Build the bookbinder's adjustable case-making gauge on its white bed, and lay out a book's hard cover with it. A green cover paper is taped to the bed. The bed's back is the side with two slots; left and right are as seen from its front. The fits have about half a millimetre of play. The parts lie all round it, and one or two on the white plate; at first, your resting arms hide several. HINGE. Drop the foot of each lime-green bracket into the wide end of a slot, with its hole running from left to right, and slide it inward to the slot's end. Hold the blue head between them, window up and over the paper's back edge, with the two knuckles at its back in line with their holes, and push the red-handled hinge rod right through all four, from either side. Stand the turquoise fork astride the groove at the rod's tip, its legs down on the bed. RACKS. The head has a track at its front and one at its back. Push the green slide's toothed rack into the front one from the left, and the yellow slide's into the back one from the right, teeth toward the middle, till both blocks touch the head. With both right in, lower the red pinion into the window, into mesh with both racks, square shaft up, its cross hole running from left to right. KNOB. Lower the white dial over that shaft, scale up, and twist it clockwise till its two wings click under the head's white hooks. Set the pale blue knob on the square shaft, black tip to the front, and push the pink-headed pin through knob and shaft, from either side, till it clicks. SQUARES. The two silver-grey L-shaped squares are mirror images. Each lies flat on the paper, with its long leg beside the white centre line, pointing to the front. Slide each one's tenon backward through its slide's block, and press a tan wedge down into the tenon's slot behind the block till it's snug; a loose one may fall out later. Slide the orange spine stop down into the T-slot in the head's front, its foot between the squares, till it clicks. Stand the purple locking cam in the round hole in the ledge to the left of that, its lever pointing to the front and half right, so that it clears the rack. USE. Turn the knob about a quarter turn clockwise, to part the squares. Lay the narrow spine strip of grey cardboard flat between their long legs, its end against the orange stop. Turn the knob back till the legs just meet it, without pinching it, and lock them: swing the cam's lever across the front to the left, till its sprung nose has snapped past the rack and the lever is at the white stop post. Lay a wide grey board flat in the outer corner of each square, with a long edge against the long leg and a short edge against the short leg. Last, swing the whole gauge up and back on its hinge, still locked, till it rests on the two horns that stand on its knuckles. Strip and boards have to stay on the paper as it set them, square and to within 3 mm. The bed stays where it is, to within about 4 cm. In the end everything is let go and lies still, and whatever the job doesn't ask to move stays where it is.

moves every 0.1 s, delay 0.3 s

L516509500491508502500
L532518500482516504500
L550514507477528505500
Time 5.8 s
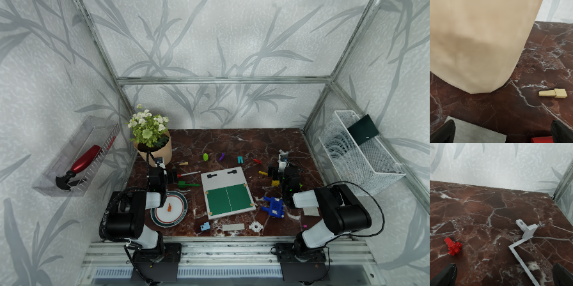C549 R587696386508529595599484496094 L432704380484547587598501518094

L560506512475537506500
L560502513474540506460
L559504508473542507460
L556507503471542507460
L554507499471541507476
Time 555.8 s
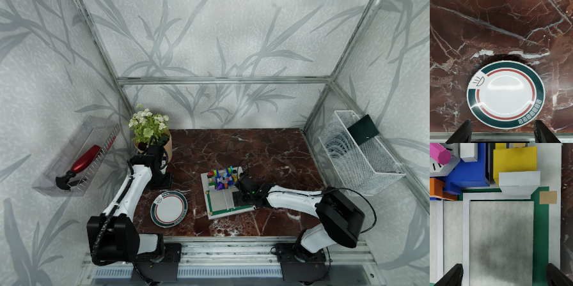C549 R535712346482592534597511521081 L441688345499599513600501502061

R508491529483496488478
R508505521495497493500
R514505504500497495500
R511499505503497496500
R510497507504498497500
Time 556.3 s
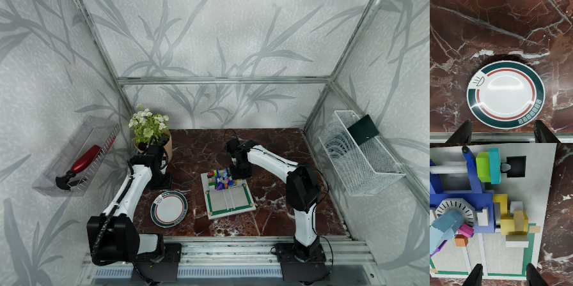C549 R531701363495600500598504519042 L441688345499599513600501502061

R510497508504498497500
R510497508504498497500
R509497508504498497500
R508497506504498497500
R507497506503499497500
R506497505503499498500
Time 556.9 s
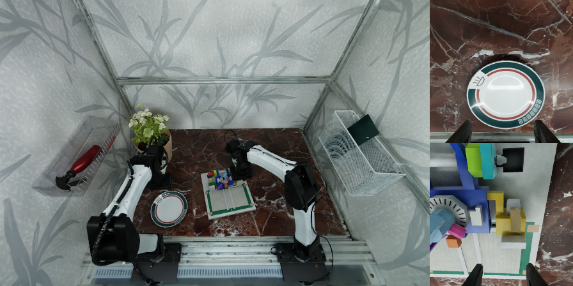C549 R532703362497600498598504520042 L441688345499599513600501502061

R504496505
R502496503
R500496502
R499496501
R498496501
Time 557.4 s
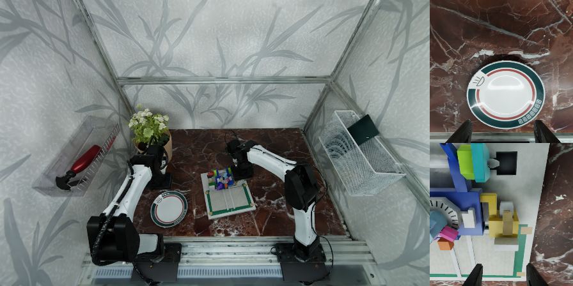C549 R534703363500600500598500522042 L441688345499599513600501502061

R498496501
R498496501
R498496500
R499497501
R499497500
R499498500
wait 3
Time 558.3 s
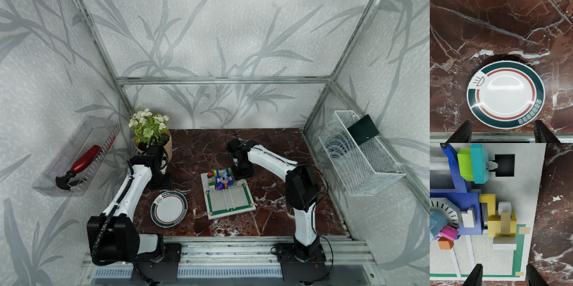C549 R534702363499600501598500522042 L441688345499599513600501502061

R498505502501501501500
R496509504
R498515503
R500521501
R502523498
R502521498
R501518499
R501516499
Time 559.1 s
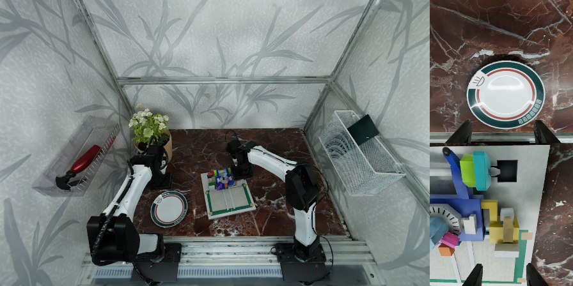C549 R534705364498600502598501522042 L441688345499599513600501502061

R501515498498501499500
R502514498497501499500
R502512498497501498500
R503512497497501498500
R502512496497501498500
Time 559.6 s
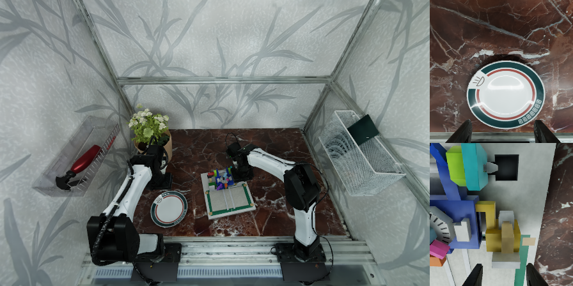C549 R534708364498600503598501522042 L441688345499599513600501502061

R502512496497501498500
R502512496497501498500
R502512496497501498500
R502511497497501498500
R502510497497501498500
R501508498
R501504499
hold
